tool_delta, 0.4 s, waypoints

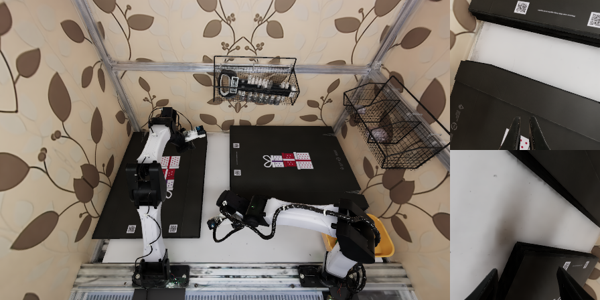R 27 787 342, -27 85 45, -39 -53 76, 61. L -148 727 627, 45 83 32, 31 19 -93, 9. Camera 885, 1 77 64, 100 -1 0

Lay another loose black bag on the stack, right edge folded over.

R442496504500478529505 L514505480500503501499
